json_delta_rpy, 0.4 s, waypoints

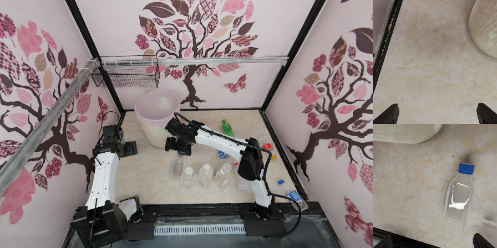R 265 115 168, 14 35 -92, -5 -93 -36, 84. L 262 371 189, 50 13 -86, 25 -97 0, 83. Camera -153 53 868, 66 0 -75, -2 -100 -1

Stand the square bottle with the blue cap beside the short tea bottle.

{"right": {"position": {"x": 5.4, "y": -36.3, "z": -28.9}, "rotation": {"roll": -3.8, "pitch": 16.0, "yaw": -3.3}, "grip": 0.96}, "left": {"position": {"x": 0.0, "y": 0.0, "z": -0.1}, "rotation": {"roll": 0.0, "pitch": -0.1, "yaw": 0.0}, "grip": 0.94}}
